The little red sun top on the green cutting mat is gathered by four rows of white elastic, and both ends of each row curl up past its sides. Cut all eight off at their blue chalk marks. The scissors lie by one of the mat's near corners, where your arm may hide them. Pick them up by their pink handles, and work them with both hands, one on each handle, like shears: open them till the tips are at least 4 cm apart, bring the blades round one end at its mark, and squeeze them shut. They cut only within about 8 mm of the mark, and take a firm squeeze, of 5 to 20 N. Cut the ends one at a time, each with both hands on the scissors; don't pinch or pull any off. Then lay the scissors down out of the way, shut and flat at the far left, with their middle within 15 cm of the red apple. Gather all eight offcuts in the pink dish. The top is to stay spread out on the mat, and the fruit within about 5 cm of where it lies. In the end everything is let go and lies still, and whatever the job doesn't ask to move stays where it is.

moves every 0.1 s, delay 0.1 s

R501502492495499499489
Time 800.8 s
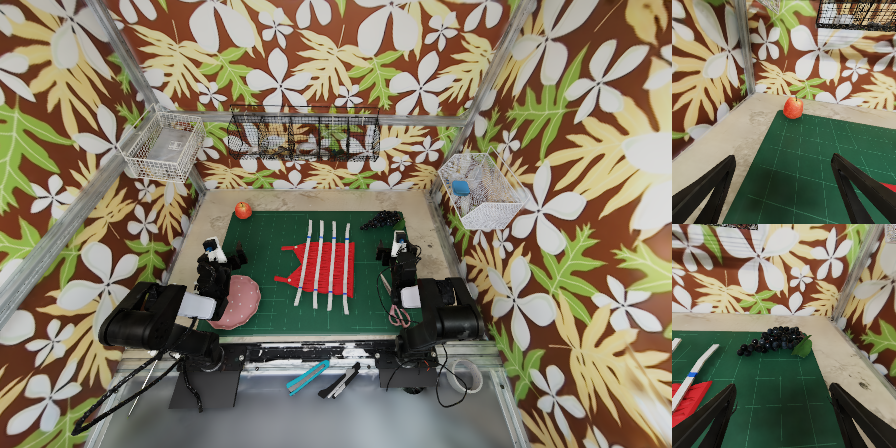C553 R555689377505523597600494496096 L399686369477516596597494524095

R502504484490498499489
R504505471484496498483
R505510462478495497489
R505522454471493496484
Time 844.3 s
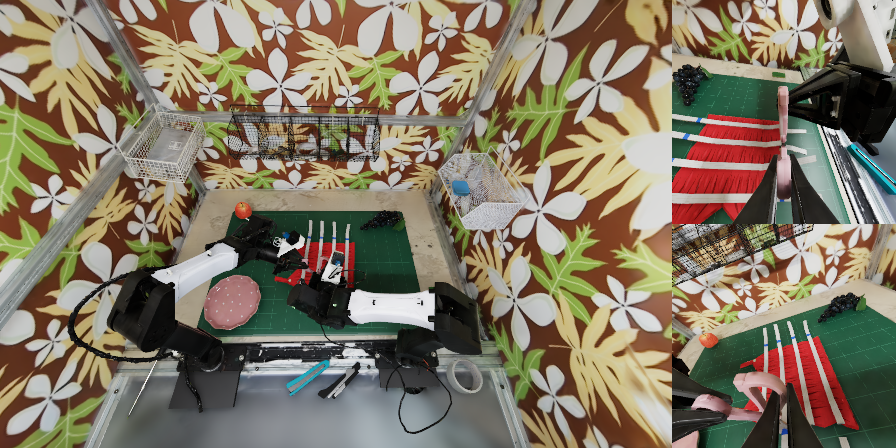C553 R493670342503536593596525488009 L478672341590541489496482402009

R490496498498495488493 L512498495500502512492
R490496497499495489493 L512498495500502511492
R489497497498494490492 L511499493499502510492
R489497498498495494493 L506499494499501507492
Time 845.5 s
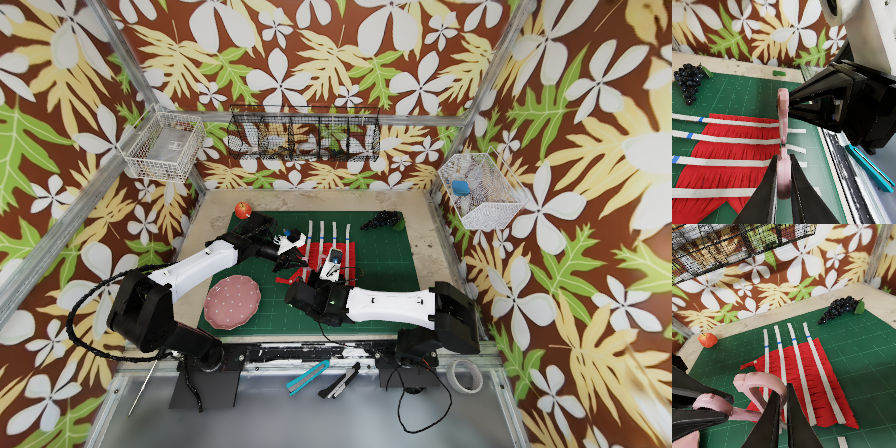C553 R492667343503536593596525487009 L477668342590542489496482402009

R480471501500499508493 L471473498499499492492
R475485501500499508493 L467486498498499493492
R472498501499499507493 L466499498498500494492
R478504500499499504492 L475505496498500496492
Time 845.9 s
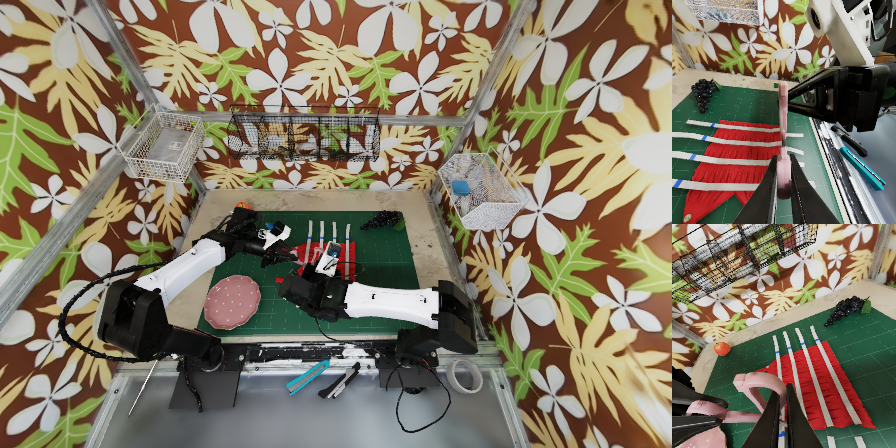C553 R487660344501535594592535486009 L468661343594532491496483402009

R481511499 L481512496
R485515499 L486516496
R486516500 L487518497
R489512499 L490513496
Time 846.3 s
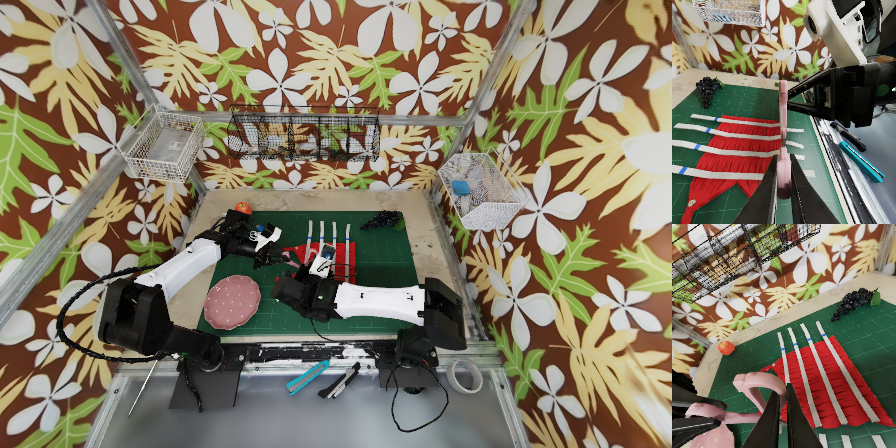C553 R483663345501535594592537485009 L463665343595530491496482402009

R491512499 L493512496
R493511498 L494512495
R493512498 L495513495
R494512498 L495513496
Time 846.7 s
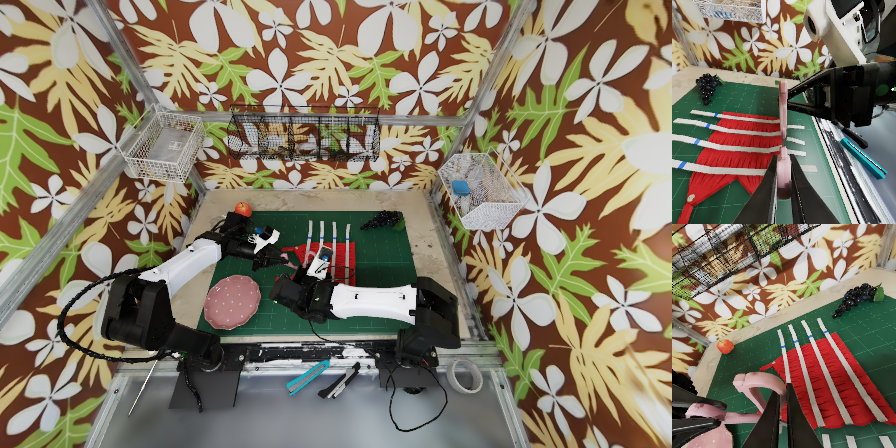C553 R482667345501535594592537485009 L462668344595530491496482402009

R494511499 L496512496
R494511499 L496512496
R494510499 L496511496
R495507499 L496508496
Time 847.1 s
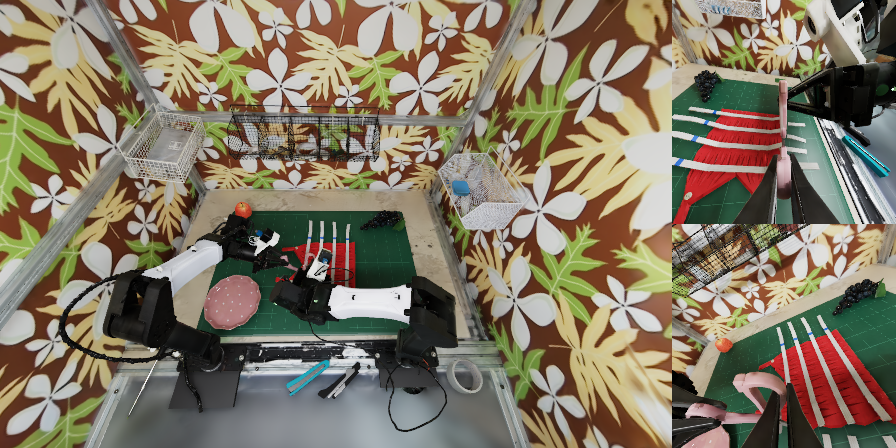C553 R481670345501535594591538485009 L461671343595530491496482402009

R495504499 L497505496
R495503499 L497504496
R495502499 L497503496
R495502499 L497503496
R496502499 L497503496
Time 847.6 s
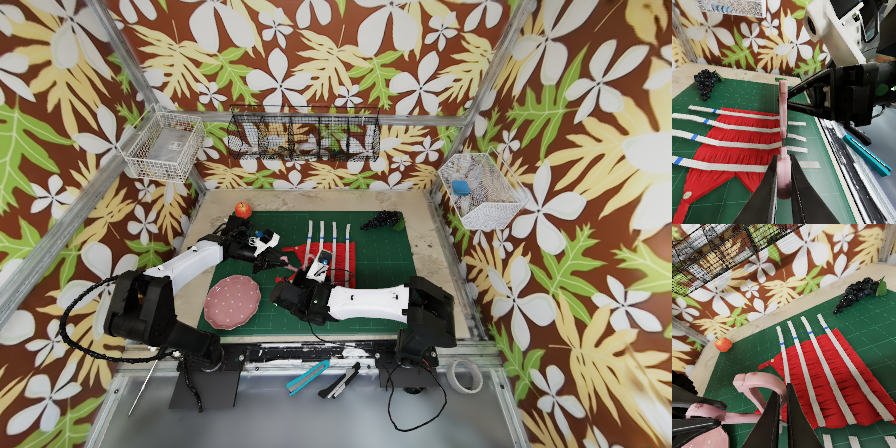C553 R481671345501535594591538485009 L461672343595530491496483402009

R496502499 L498503496
R497501499 L499502496
R498501498 L500502497
R498500498 L500501497
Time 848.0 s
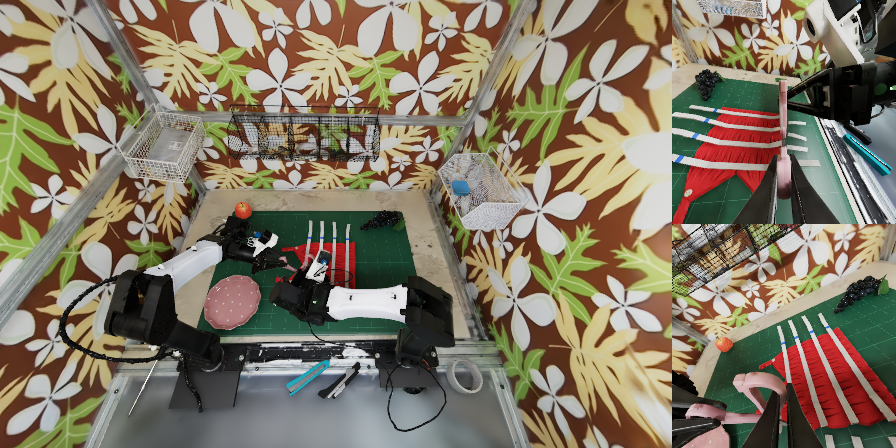C553 R481671345500535594591538485009 L460672343595529491496483402009

L500501497
L500501498
hold
hold
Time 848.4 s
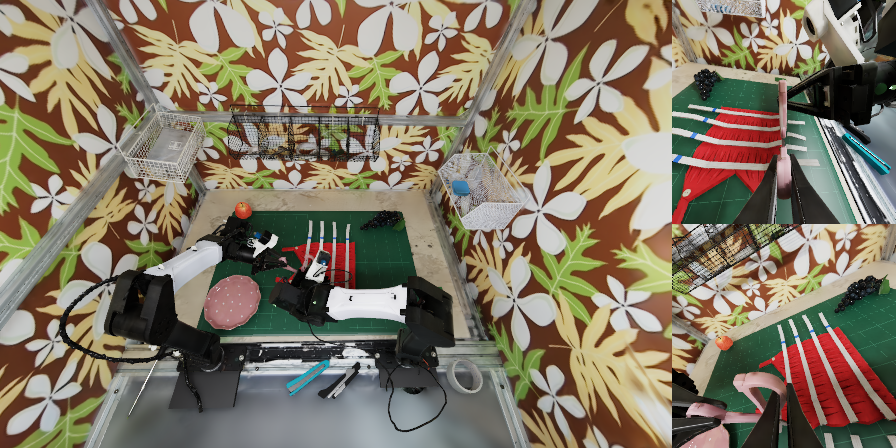C553 R480671344500536593592538486009 L460673343595530491496482402009

hold
hold
hold
hold
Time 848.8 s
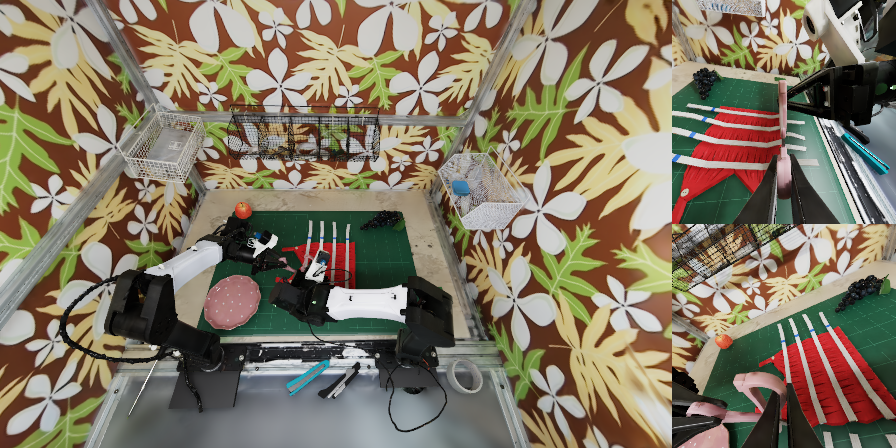C553 R480671344499536593592537486009 L460673343595530491496482402009

R500498499500500496493 L505498498500501505492
R498497497499499491493 L510496496500502510492
R496496497499499488493 L512495496500502513492
R495495499500499488493 L511494498501502515492
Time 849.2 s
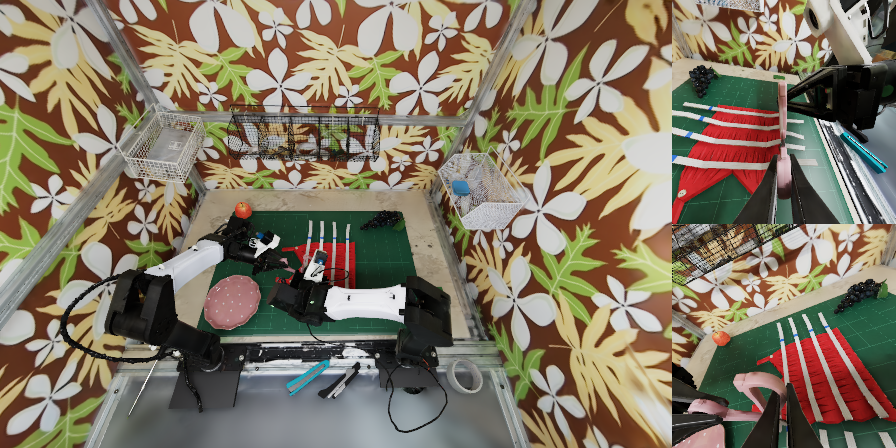C553 R479671343501538593594530487009 L462673342594533489495481402009

R494495499500499490493 L510494498501501514492
R493494500501499491493 L510493498502501513492
R493494499501498492493 L512494498502501512492
R491495499502497492493 L514494497502501513492
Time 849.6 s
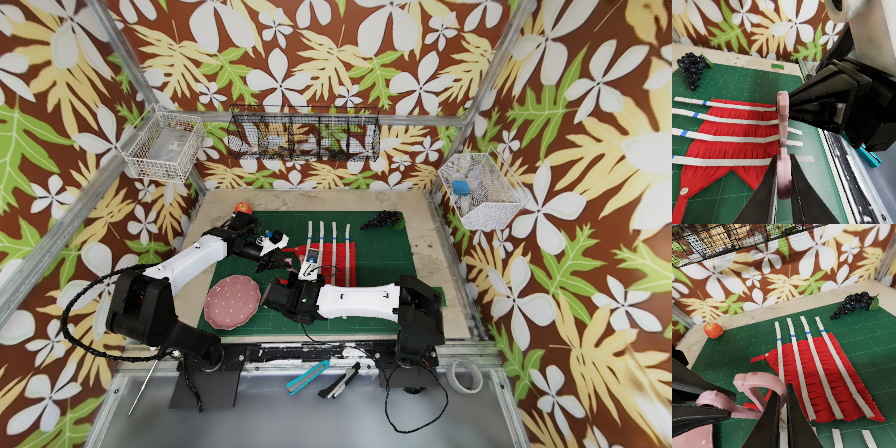C553 R478670343503539592598517489009 L465672341589544487495480402009

R493495499502497494493 L514495497502501511492
R493493499503498496493 L513493498502501509492
R494493500 L509493499502501505492
R495494501503500502493 L507494500502501503492
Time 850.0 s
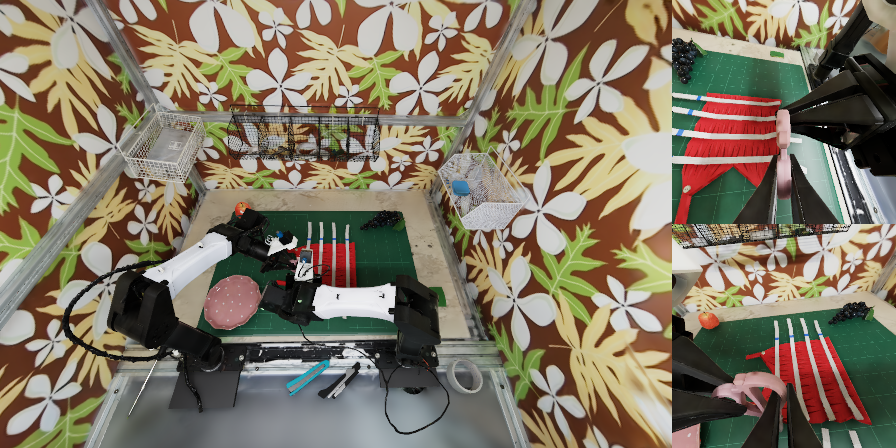C553 R477670342504539592599507492009 L468672340583553486496480402009

R499497504502502508493 L496496504501499496492
R505497507502505515493 L486496508501498490492
R507486514502506518493 L485485514501498487492
R511475519503506519493 L489473518501498486492
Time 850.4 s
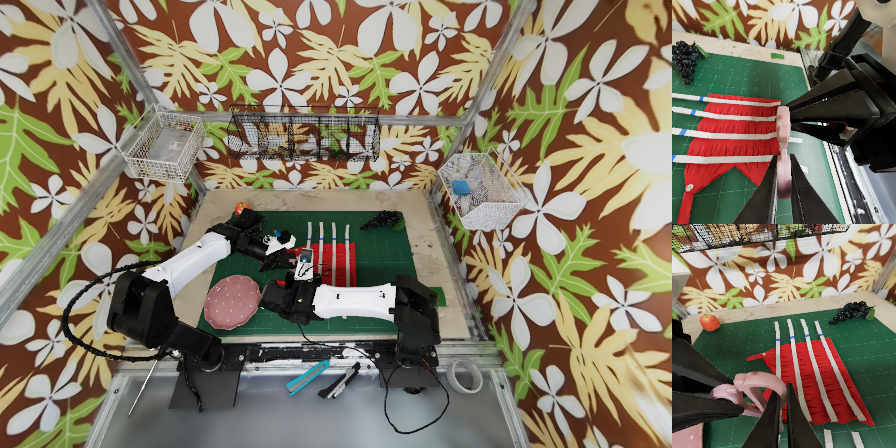C553 R476670343503539592599513491009 L465672341586549486496480402009

R514468528509505516493 L496466529507499487492
R514466536515504514493 L499465538513499489492
R510474531514503511493 L500473532513499492492
R508480534518503509493 L500480536517500492492
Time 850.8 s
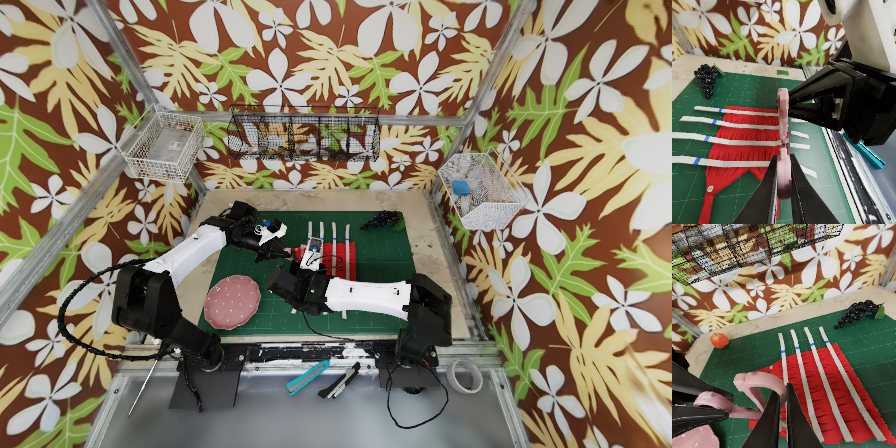C553 R479664350501534594597524490009 L464665349591541490496484401009

R509482539522502508493 L500483541521500491492
R510484532519503508493 L501484536518500492492
R509485535520502508493 L501486537519501491492
R507489539522501509493 L499490540521501491492
